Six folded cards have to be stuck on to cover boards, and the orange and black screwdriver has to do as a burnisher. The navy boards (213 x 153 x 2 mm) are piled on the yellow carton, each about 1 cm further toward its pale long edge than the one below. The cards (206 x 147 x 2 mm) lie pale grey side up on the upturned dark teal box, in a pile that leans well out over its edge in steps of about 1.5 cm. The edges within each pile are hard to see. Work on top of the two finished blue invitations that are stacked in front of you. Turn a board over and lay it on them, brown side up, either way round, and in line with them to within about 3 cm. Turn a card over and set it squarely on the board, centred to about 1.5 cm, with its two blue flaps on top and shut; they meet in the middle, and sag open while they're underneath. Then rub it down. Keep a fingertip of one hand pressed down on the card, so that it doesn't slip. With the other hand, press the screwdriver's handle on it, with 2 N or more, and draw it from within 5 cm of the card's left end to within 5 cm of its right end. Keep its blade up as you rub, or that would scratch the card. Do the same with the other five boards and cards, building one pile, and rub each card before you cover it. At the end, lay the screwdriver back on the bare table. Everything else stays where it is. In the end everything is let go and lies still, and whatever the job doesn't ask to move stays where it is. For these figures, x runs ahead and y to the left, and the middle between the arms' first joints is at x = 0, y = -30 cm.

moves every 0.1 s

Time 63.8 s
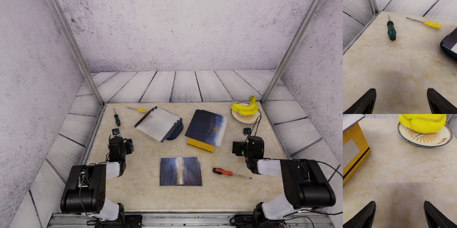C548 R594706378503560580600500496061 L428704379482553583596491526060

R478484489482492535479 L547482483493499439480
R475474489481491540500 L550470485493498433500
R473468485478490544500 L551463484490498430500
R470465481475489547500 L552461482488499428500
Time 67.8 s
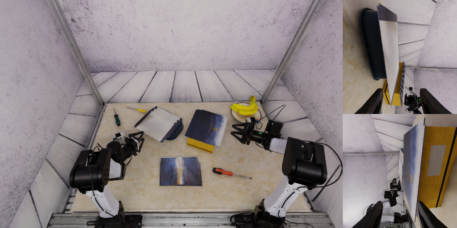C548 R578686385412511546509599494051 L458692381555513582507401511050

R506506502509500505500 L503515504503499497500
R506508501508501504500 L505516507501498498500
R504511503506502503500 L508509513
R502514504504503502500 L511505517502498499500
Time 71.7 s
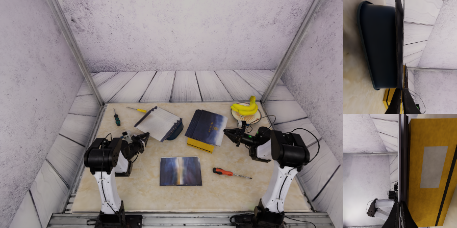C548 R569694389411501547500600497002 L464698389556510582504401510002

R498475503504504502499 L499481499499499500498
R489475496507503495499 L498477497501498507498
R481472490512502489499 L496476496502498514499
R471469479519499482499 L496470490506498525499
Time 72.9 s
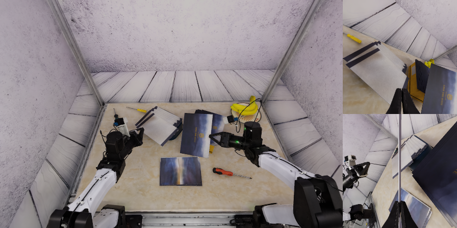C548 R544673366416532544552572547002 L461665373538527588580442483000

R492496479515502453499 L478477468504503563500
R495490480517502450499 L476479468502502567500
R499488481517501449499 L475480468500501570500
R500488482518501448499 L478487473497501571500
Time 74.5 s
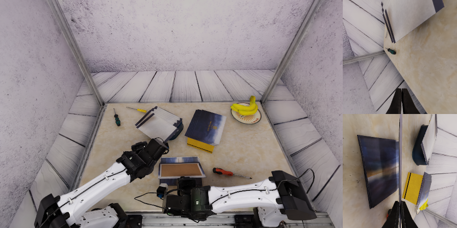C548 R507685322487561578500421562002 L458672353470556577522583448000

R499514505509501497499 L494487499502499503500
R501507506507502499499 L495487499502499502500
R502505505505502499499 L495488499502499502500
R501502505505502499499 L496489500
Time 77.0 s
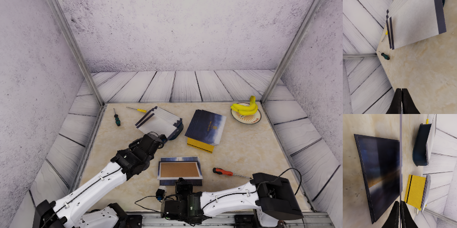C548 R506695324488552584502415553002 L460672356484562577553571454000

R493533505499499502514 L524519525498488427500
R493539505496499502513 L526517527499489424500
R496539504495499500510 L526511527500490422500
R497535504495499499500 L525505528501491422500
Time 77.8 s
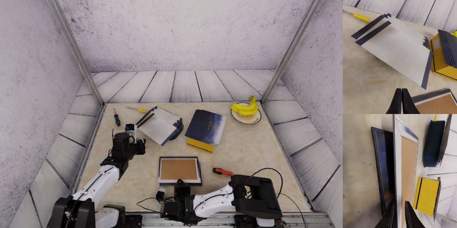C548 R505709326490552585502415552014 L461687371539550578588454486000

R507511481493500497500 L509492514499500441514
R504513472490497496500 L507488512500501445512
R508508468479492497500 L506487508500502449529
R515504469468488498500 L504487505499503452520
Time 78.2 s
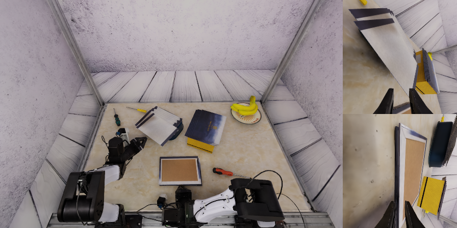C548 R506711321489556582498417556014 L461691375552534578558419496020

R532491484459488502540 L501488503498503456529
R544480496454487506540 L499488502498503459519
R551480507455488510524 L499496502497502466510
R551486506458486512500 L500504502495501472500
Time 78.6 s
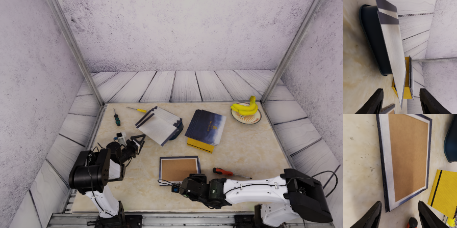C548 R522702327479581554506446584054 L459695378560517578518402507049

R548495501462483514500 L504506505496501481500
R545498498466482516500 L508505508498501488500
R540498494471482519500 L512500513501502494500
R534494492475482523500 L515499515503502497500
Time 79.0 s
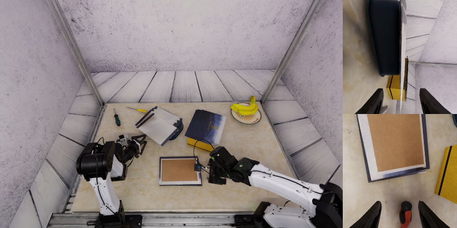C548 R543700337467589531514472595055 L461698382562513578506401512049

R531494493479484525500 L515501513503502498500
R530493497482488527500 L512504511
R525497498486491525500 L508504507501501499500
R520499499488494524500 L505501504
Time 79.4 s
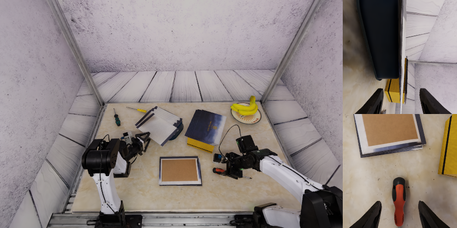C548 R559702341455587518520490598055 L465699385563512577505401511049

R509498498492495520500 L503500501
R503497498494497517500 L501501500
R494492496498496514500 L501502499
R490489497500496512500 L501502499
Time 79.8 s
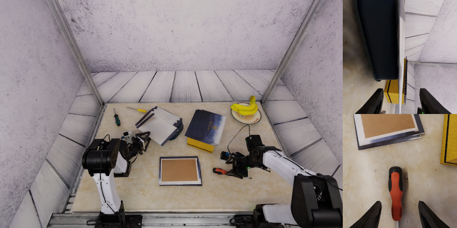C548 R566706343447584512522500597055 L466698386562512577505401511049

R488487496501496511500 L501502499
R488488496500496510500
R489488496500497509500
R489489496500497509500
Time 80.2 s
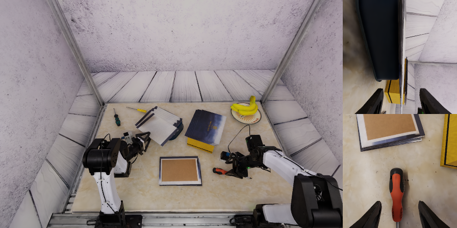C548 R565705342446583512521500598055 L466699386562511577505401511049

R490490497500497508500
R492491498500498507500
R494493499500499505500
R496496499500500503500
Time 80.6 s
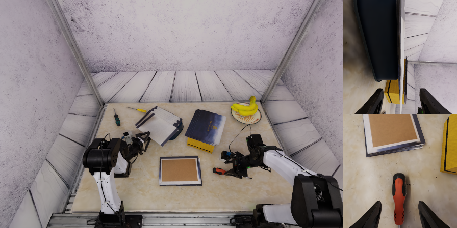C548 R563703342441580510519502598055 L466699386562511577505401510049

R498498499
hold
hold
hold
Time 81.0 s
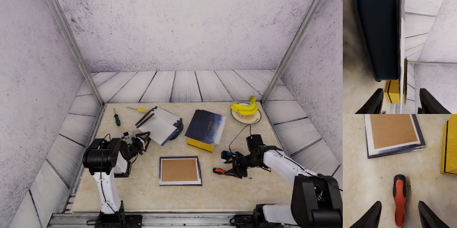C548 R563703342439579510519502598055 L466699386562511577505401510049

hold
hold
hold
hold
L500500500500501500460
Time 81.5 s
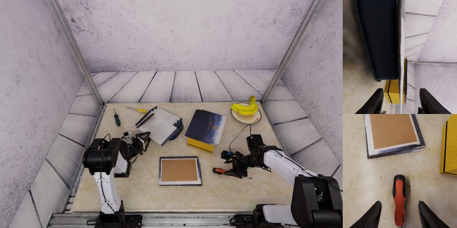C548 R563702342439579510519502598055 L466699386563511577505401510049

L500500500500501500460
L500500500500501500468
L501501499500500500489
hold
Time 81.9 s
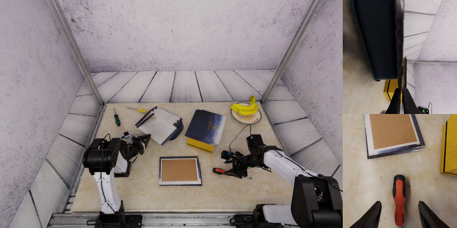C548 R563702342439579510519502598055 L466698386563510577505401509002

L500502499
L499502499
L499502499
L499503499498500500498
L499497499498500499498
L500492499498500498498
L501484496497501496498
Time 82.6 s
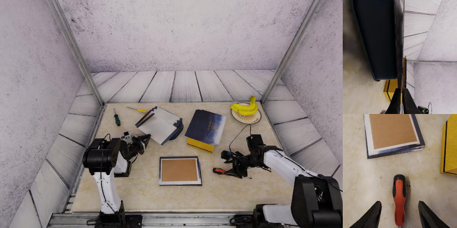C548 R563702342439579510519502598055 L466698386563510577505401509002

L502478494496502496498
L500476484493502497499
L498478474490503499499
L494478463491501504499
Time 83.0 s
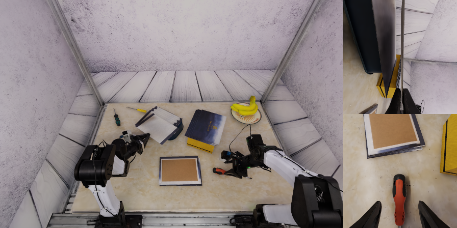C548 R563703342440579510519502598055 L466690381564512575502401514001

L492479458493500509499
L496483457497499517499
L499488459500498523499
L503497464502498531499
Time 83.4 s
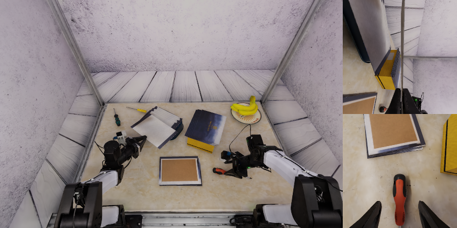C548 R563703342440579510519502598055 L465677369562517577516402510001

L506504466503497537499
L509507469503499545499
L509504472504499550499
L511495475505502556499
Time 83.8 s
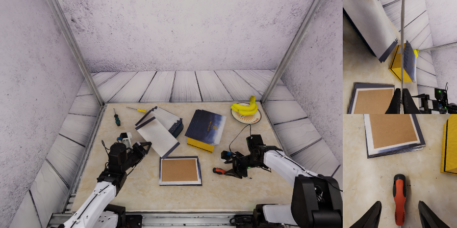C548 R563703342440579510519502598055 L471676359556532576546411503001

L511490475505504560499
L510488473503508564499
L507487472502510566499
L504487471502513569499
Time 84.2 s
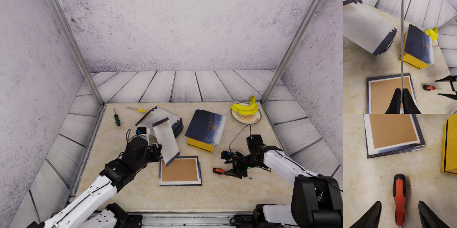C548 R563703342440579510519502598055 L485668349543556570587454484001

L502488470503516571499
L501490469506520571499
L500491470508524570499
L500497473510528567499
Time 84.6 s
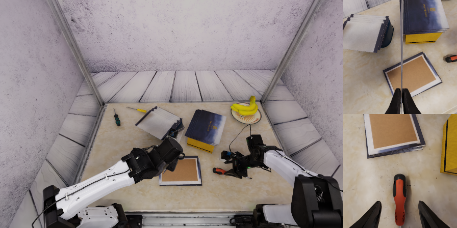C548 R563703342440579510519502598055 L495665340523573565592506461001

L501501476512530565499
L504511479516532560499
L508517482518533556499
L510524486522529546499
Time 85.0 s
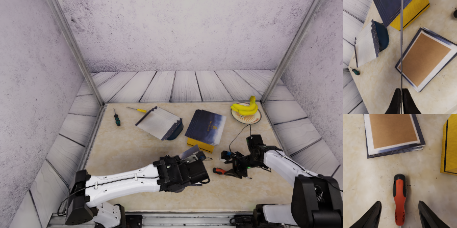C548 R563703342440579510519502598055 L502670331504574567554555436001

L512530489524525539499
L507537491523519530499
L506537493521515522499
L501527498516509514499
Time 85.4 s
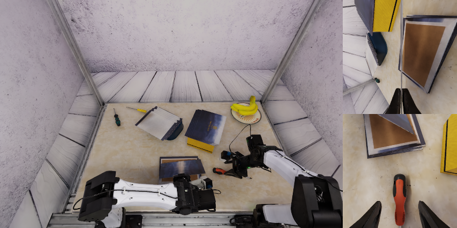C548 R563703342440579510519502598055 L505688325498562579510578439001

L498518501512506509499
L498505504509503505499
L496500504507502504499
L496496503506501503499
